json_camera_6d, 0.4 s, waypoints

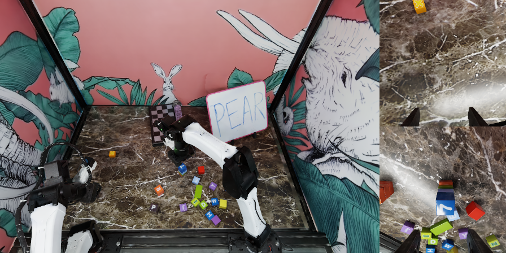R -35 150 876, -4 61 79, 72 -53 45, 53. L -376 237 777, 7 19 98, 98 18 -11, 54. Camera 910, 2 -63 -78
{"right": {"position": [-0.035, 0.150, 0.876], "rotation": [-0.691, -0.587, 0.422, 0.721, -0.528, 0.449], "gripper": 0.053}, "left": {"position": [-0.376, 0.237, 0.777], "rotation": [0.192, -0.966, 0.171, 0.979, 0.176, -0.107], "gripper": 0.054}}

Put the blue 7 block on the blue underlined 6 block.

{"right": {"position": [-0.029, 0.170, 0.775], "rotation": [-0.652, -0.730, 0.203, 0.725, -0.522, 0.449], "gripper": 0.054}, "left": {"position": [-0.376, 0.236, 0.777], "rotation": [0.194, -0.966, 0.170, 0.978, 0.177, -0.107], "gripper": 0.054}}
